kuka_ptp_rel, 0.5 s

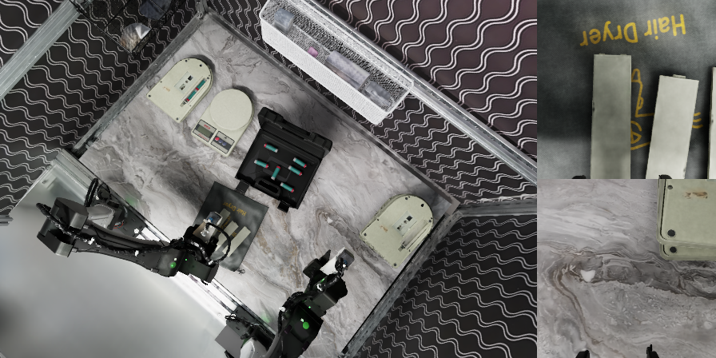R joints -3 68 46 -23 -2 -2, 344 -315 152, 71 0 -71, 1 -100 0, 30. L joints -75 97 62 -46 -26 -77, 161 12 66, 46 0 -89, 8 -100 5, 39. Camera 309 -103 1096, 10 8 -99, 64 -77 0

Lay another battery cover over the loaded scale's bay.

R: GRIP(28.9)
L: PTP_REL {A1 1.61, A2 1.91, A3 -2.53, A4 4.27, A5 0.32, A6 1.20}
L: GRIP(38.7)
